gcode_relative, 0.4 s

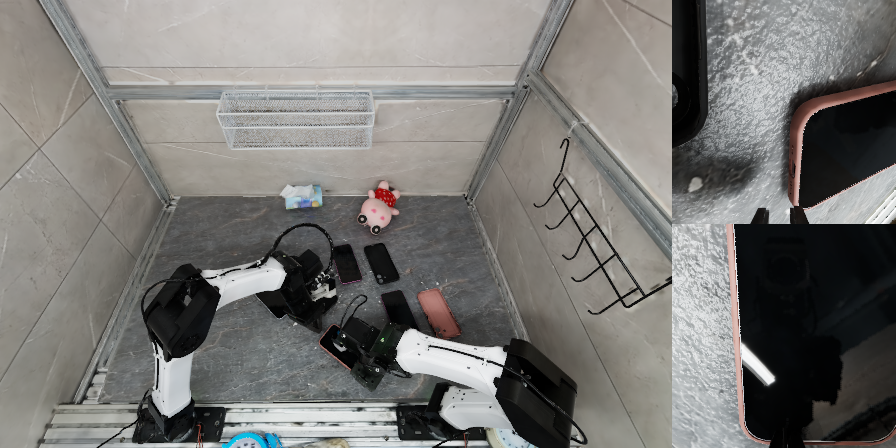R 112 -139 25, 9 11 -99, 78 -62 0, 0. L 221 -6 34, -32 -36 -88, -52 -70 48, 13. Camera -117 -57 888, 64 -1 -77, -1 -100 0

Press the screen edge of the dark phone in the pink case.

T1 G91 G1 X0.4 Y0.6 Z2.5
T2 G91 G1 X0.0 Y0.0 Z0.0 A0.0 B0.0 C0.0 S12.0
